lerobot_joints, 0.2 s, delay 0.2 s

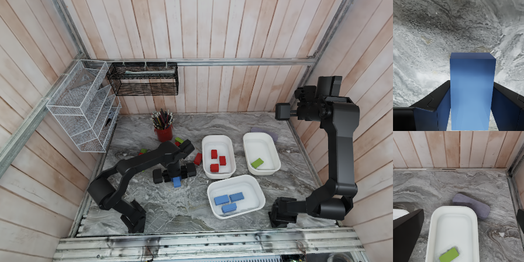R joints -9 73 102 -72 -7 -6, 302 -333 378, 74 0 -67, 0 -100 0, 86. L joints -44 85 56 -61 0 -54, 172 139 71, -1 0 -100, 18 -98 0, 27. Camera -199 56 875, 64 -2 -77, -3 -100 0
{"right_j1.pos": -9.1, "right_j2.pos": 73.1, "right_j3.pos": 102.2, "right_j4.pos": -71.7, "right_j5.pos": -6.7, "right_j6.pos": -6.0, "right_grip.pos": 100, "left_j1.pos": -43.5, "left_j2.pos": 85.2, "left_j3.pos": 56.0, "left_j4.pos": -61.1, "left_j5.pos": 0.1, "left_j6.pos": -54.0, "left_grip.pos": 31}

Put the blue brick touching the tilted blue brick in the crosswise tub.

{"right_j1.pos": -9.1, "right_j2.pos": 73.1, "right_j3.pos": 102.2, "right_j4.pos": -71.7, "right_j5.pos": -6.7, "right_j6.pos": -6.0, "right_grip.pos": 100, "left_j1.pos": -60.8, "left_j2.pos": 99.4, "left_j3.pos": 76.2, "left_j4.pos": -66.7, "left_j5.pos": -0.1, "left_j6.pos": -30.7, "left_grip.pos": 0}
